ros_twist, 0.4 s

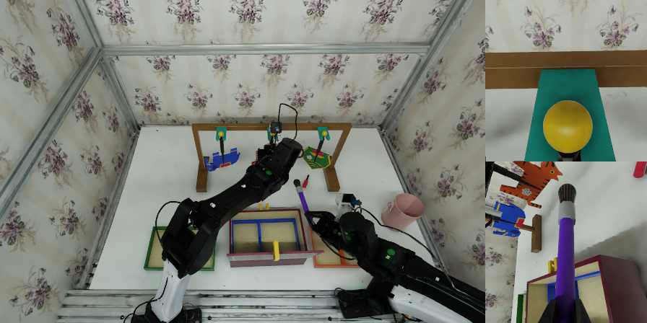R 228 -144 155, 78 42 -45, -14 -59 -80, 15. L 458 -58 222, 92 -9 -39, -10 -99 -1, 12. Camera -109 95 891, 61 -6 -79, -10 -99 0

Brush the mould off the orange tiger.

right_twist: {linear: {x: 0.000, y: 0.001, z: 0.001}, angular: {x: 0.01, y: -0.01, z: 0.00}}
right_gripper: {position: 0.000}
left_twist: {linear: {x: 0.000, y: 0.000, z: 0.000}, angular: {x: 0.00, y: 0.00, z: 0.00}}
left_gripper: {position: 0.000}
